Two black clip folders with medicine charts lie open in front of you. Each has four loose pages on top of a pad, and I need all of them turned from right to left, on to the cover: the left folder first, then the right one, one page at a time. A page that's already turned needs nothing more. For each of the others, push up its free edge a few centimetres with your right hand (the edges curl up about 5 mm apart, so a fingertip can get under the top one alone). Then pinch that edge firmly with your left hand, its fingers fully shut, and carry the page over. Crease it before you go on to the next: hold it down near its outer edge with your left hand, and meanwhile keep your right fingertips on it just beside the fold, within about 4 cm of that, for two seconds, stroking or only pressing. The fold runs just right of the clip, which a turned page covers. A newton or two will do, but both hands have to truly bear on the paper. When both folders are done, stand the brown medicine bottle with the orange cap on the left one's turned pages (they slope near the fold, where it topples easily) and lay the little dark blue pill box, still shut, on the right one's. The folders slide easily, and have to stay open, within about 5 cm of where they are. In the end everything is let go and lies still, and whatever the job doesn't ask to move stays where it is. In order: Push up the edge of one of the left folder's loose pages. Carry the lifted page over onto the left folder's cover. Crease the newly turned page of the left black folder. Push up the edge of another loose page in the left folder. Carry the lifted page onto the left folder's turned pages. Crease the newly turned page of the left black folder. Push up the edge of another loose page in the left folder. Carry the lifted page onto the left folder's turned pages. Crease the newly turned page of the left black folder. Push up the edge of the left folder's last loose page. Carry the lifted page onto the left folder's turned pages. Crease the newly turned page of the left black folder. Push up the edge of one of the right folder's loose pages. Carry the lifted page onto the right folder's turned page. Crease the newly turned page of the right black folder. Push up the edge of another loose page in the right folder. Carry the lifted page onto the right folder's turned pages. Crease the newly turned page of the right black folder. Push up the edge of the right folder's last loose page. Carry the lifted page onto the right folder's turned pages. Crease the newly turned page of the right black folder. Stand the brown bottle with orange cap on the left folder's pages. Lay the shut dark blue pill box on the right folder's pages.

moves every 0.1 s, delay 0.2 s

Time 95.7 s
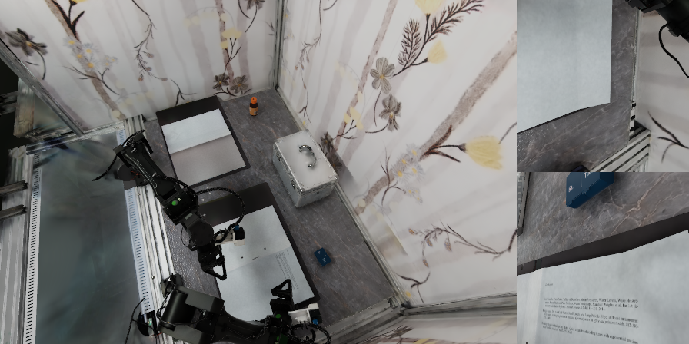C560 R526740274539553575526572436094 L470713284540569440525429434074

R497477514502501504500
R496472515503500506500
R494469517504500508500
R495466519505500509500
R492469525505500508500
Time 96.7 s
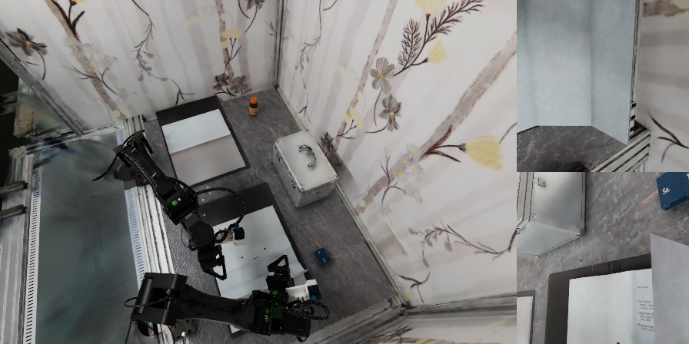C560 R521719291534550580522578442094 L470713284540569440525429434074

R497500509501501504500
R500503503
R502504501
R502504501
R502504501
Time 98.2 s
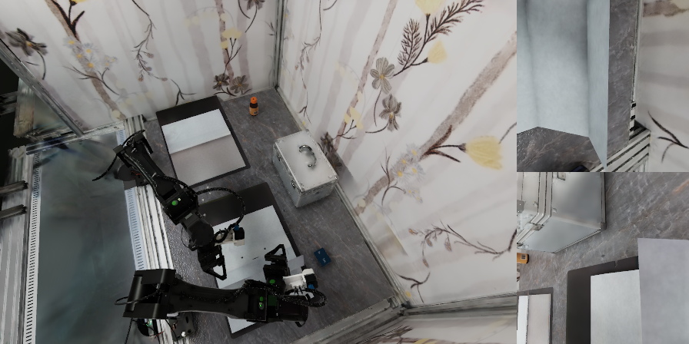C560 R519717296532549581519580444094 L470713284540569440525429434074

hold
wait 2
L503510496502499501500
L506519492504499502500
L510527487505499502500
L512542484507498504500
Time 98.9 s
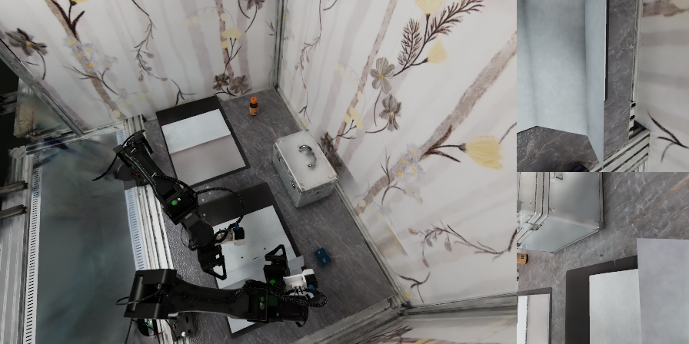C560 R519717296532549581519580444094 L470711284541568439524428435074

L510557481508498505500
L509561478507498505500
L507556480505499504481
L507549482504498503481
L505537490503498502467
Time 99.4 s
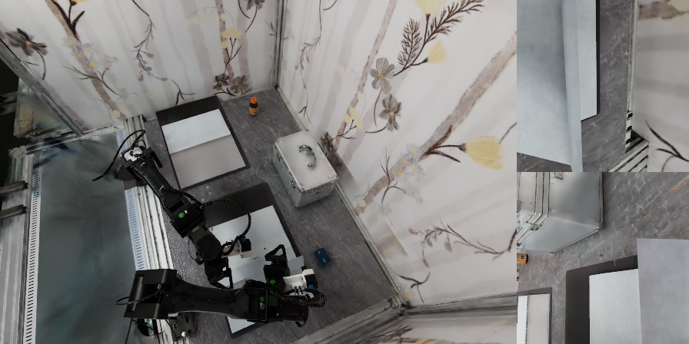C560 R519717296532549581519580444094 L475720274540569440524429434066

L503527496502498502477
L501524501503498502465
L501523501503498502476
L500523501503498502478
L501520500502498502490
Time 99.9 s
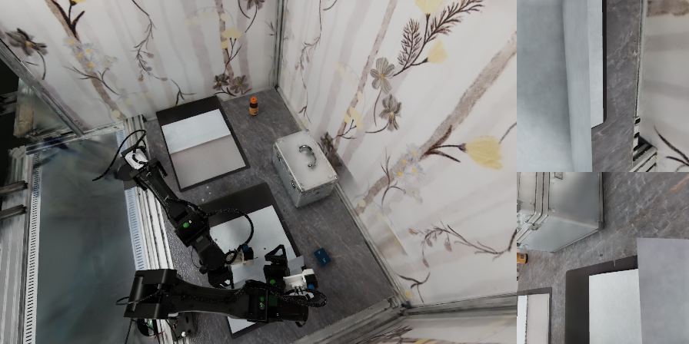C560 R519717295532550581519580443094 L476725273540570441525430433010

L501517499
L501514498
R501499495 L499508503501500500500
R503498490 L497501507
R504497487 L493490517
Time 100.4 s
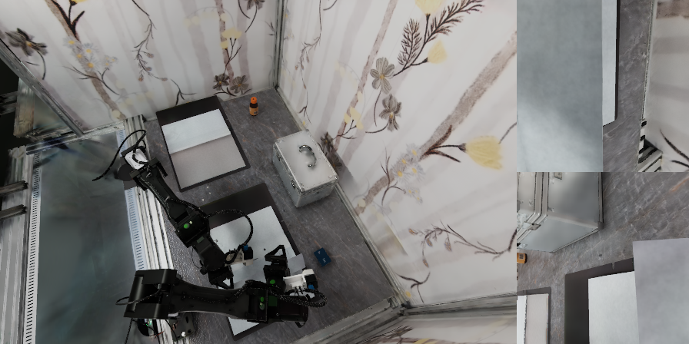C560 R519717295532550581519580443094 L476727273540571442527431433000

R507493483 L490473526
R506490489500499496500 L491476522
R504490495501499496500 L494483511
R502491500501498496500 L498496504
R503490500501499496500 L499505503
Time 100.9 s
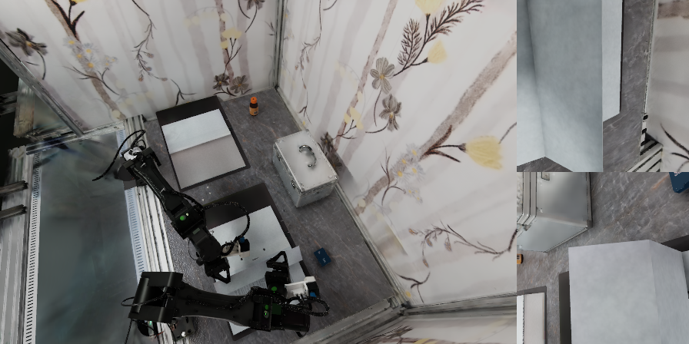C560 R519719291531552580516580442094 L473721278540571442526430433000

R503490500501499497500 L499505503
R503490500501499497500 L499505503
R503491500501499497500 L499504502
R503493500 L499502502
R501496499
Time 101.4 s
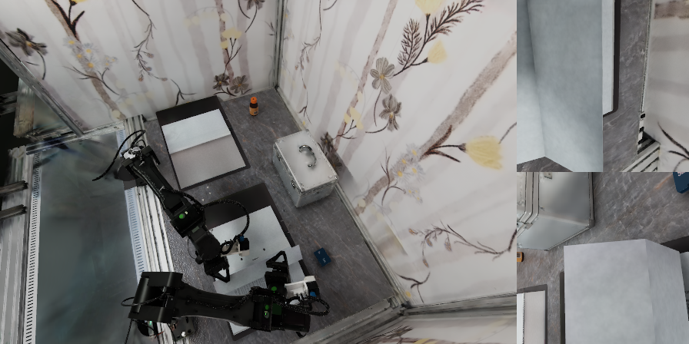C560 R520718291531551580518580443094 L473722279540572443527431433000

R501498499
L499498500
L500497500
L500497500
L500497500
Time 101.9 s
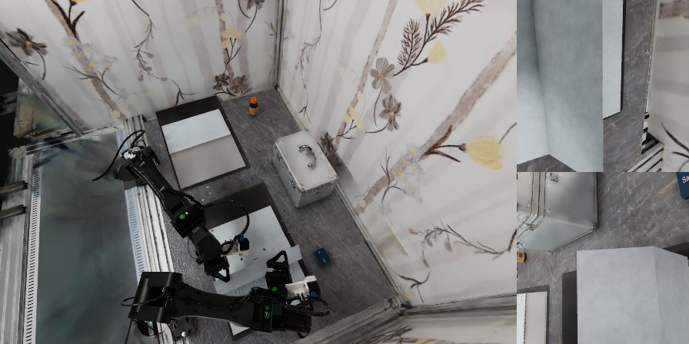C560 R520717291531550581519580443094 L473723279539572443527432432000

L500497500
L500497500
L500497500
L497495506501500500500
L494492512502501501500
L489489524505501502500
L485488533508501503500
R500501502499500500496 L483491540512501504500
R499503503 L481495544514501506500
R498507506497500499483 L480504546516501507500
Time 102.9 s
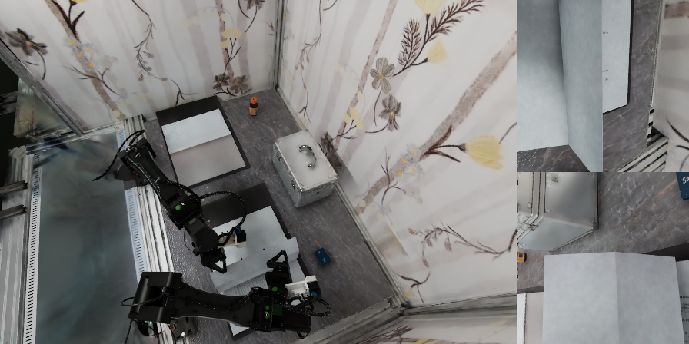C560 R520717291531550581519580443092 L469717288538576447528436429000

R498510509495500499485 L480512548519500508500
R496516512493500499474 L480520548521500508500
R494520514492500500482 L481525547523500509500
R494522514491500500475 L486528539522500508500
R496521512490501499483 L491527530520499506500
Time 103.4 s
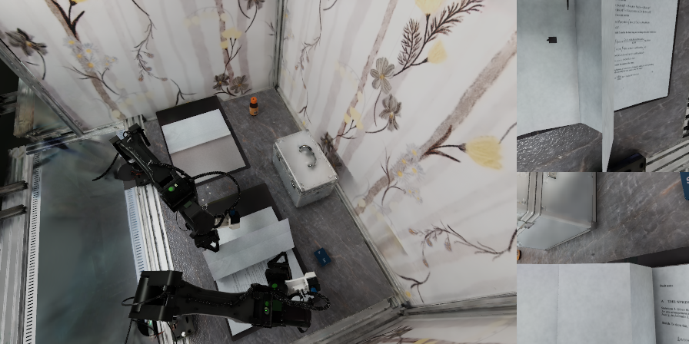C560 R520720294530552580522578441058 L463716304531587461531452418000

R497521512490501499478 L496527522514499503519
R497522511490502499486 L499529516509499501519
R497522510490502498482 L494538525513498504531
R497523510490502498489 L487539535517497506518
R498523509491502498488 L485529545523496508523
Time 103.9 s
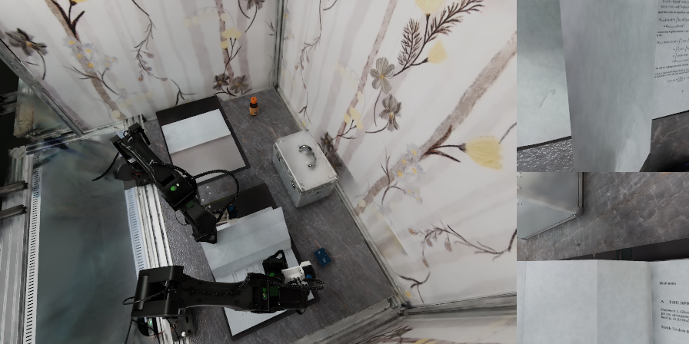C560 R518727300528559576524572435023 L459725313525594475531468411027

R499522509491503498493 L482525555530496510514
R499524509491503499493 L485528554530496509517
R499526509491503499500 L489537550529496508510
R499528509491503500500 L492547540525495508506
R498531508491503500500 L493554534523495508500
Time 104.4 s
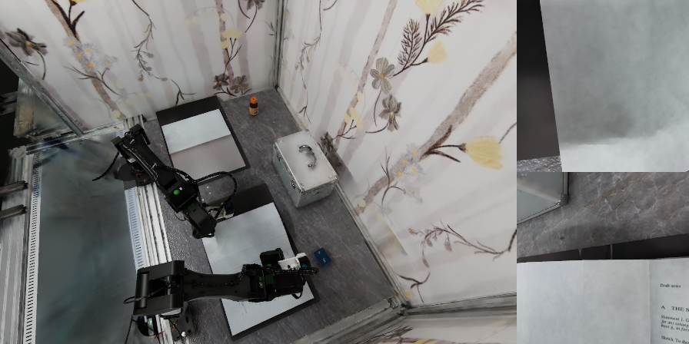C560 R517732306528565571528565429007 L454730325519598498531491405058

R498533507491503501500 L496555523518495507500
R497533507491503501500 L501552515513496505500
R499529505492503500493 L500545513510496504500
R499526504493503500493 L497541514509496504500
R499522501494503501500 L494538516510495505500
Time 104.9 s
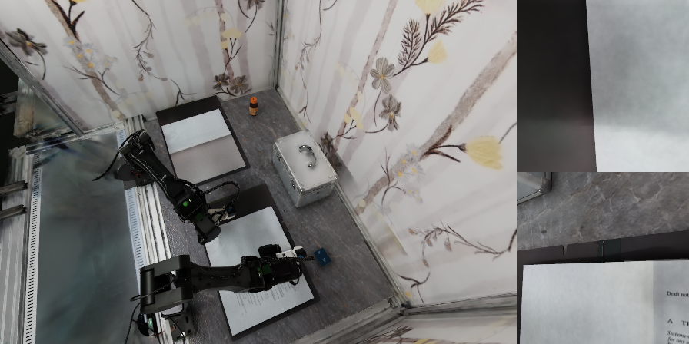C560 R516740310528570566530559425000 L454744330514598511532506405058

R499520500495504501500 L493537516510495506500
R498517498496504501500 L494532515509495505500
R497515498496503502500 L494527515509495504500
R497514497497503502500 L495523514508496503500
R497513497497503502500 L496521513508495503500
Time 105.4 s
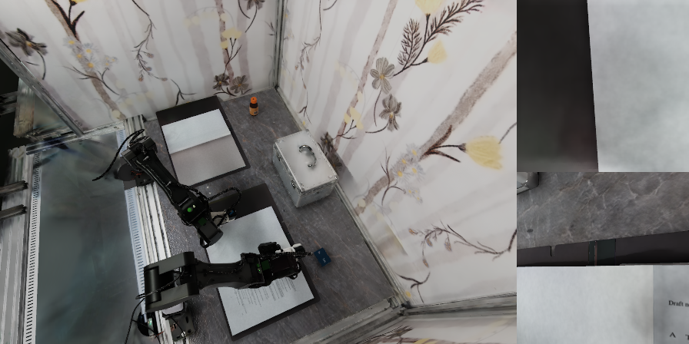C560 R516743312529571563531556423000 L453749331511598514531509405059

R497513498497503502500 L496521513508496503500
R497513498497503502500 L496521513508495503500
R497511498498502502500 L496518512507496503500
R498507498 L496511510505496502500
R500502499 L497511510505497502500
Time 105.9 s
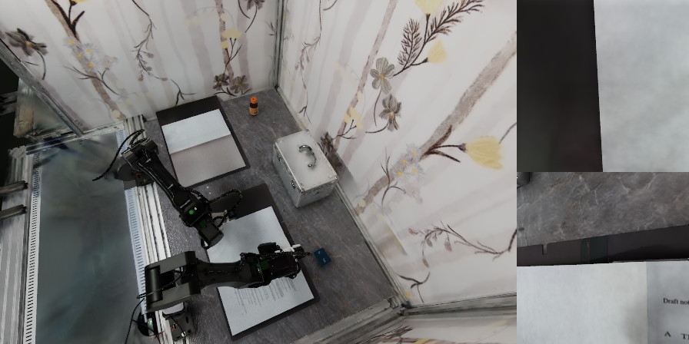C560 R515745311529573562529555421000 L453751332510598516532512406059

L497511510505497502500
L497511510505497502500
L497511510505498502500
L497511510505498502500
L497511510505498502500
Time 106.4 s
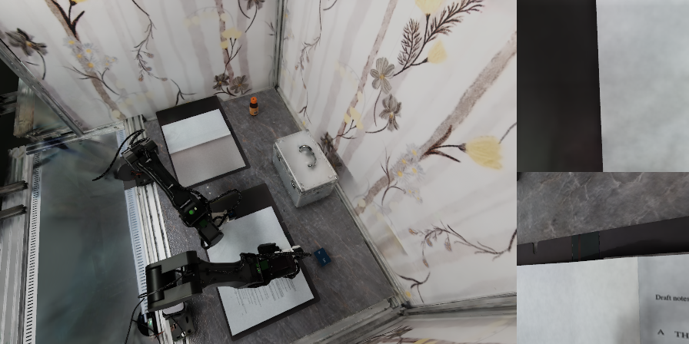C560 R515746311530573561528554421000 L453751332510598516533512406059

L497511510505498502500
L497511510505498502500
L497511510505498502500
R499506498 L496510510505498502500
R498512495 L496508510505498502500
R494518493498501503500 L495510511506498503500
R490519492496500505500 L495511511506498503500
R492514492496501505500 L494512512506498504500
R492515492496501505500 L494513512506498504500
R491516492496501506500 L493514512506498504500
R490517491495501506500 L493515513506498505500
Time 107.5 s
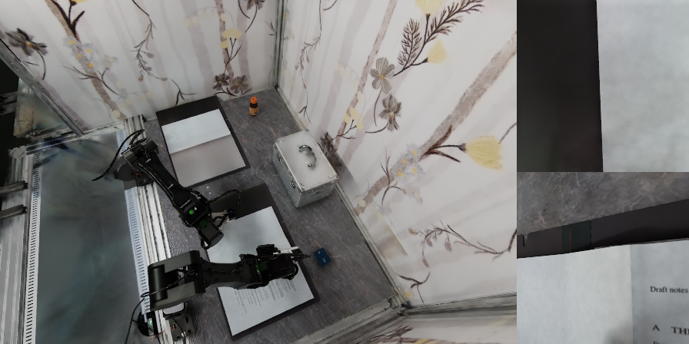C560 R514749311529574561527555421000 L453751332510598516533511406059

R490518490495501506500 L492516513507498505500
R489518490495501507500 L492516513507498505500
R488519490495501507500 L491517513507498505500
R487520490494501508500 L491518514507498506500
R486521489494501508500 L490519514507498506500
R486522489494501509500 L490520514508498506500
R485523488494501509500 L489521515508498507500
R484523488493501509500 L489521515508498507500
R485522488494501509500 L489520515508498507500
R486521489494501508500 L490520514508498506500
R487520489494501508500 L490519514507498506500
R488519490494501507500 L491518514507498506500
R488519490495501507500 L491517513507498505500
R489518490495501507500 L492516513507498505500
R489517491495501506500 L492515513507498505500
R490516491496501506500 L493514513506498505500
R491515492496501506500 L493514512506498504500
R491514492496501505500 L494513512506498504500
R492514492496501505500 L494512512506498504500
R493513493496501504500 L495511511506498503500
R501501498500499500500 L500500508504498500500
R508490503503498495500 L506490504502498496500
R510483495504499495514 L505478504502498498500
R511476487505500495510 L504466503503498499500
R512469473507502495526 L504451494500498499500
R514465459507504495518 L503444487497498498500
R513464453509504494537 L503451477491499497500
R511465454511502494527 L504461469485499497500
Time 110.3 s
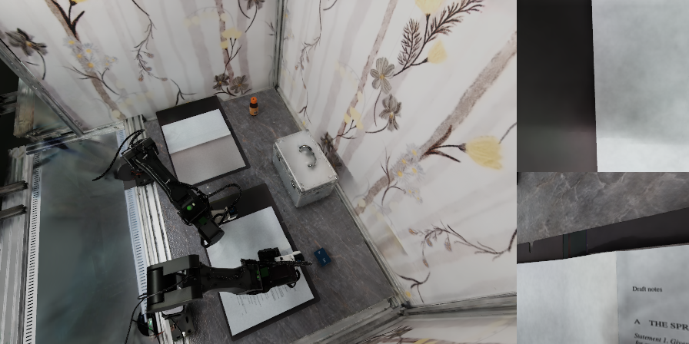C560 R517744303533570564524559423028 L457738329515598513535507406059

R509468456512501494539 L505472460481500496507
R508470456513500494525 L508476451477500495507
R509473456512499493528 L511477444474501493506
R510478456511498494516 L515476439471501491500
R510490463508497496509 L517474436470501490505
